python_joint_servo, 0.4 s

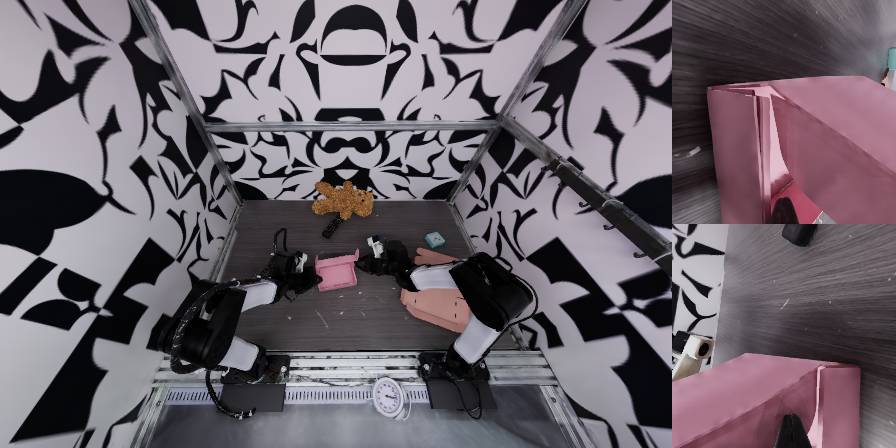R joints 29 105 41 31 -31 49, 336 -21 74, 37 80 -48, 16 -56 -81, 0. L joints -16 89 28 11 36 -44, 281 121 47, 32 -70 -63, 11 -64 76, 0. Camera -48 65 802, 62 -1 -78, -1 -100 0
right.servo_j([0.509, 1.831, 0.709, 0.544, -0.543, 0.847])
right.gripper.move(0.000)
left.servo_j([-0.288, 1.554, 0.494, 0.196, 0.625, -0.769])
left.gripper.move(0.000)

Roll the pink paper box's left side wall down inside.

right.servo_j([0.513, 1.835, 0.712, 0.543, -0.544, 0.859])
left.servo_j([-0.290, 1.554, 0.491, 0.185, 0.603, -0.772])
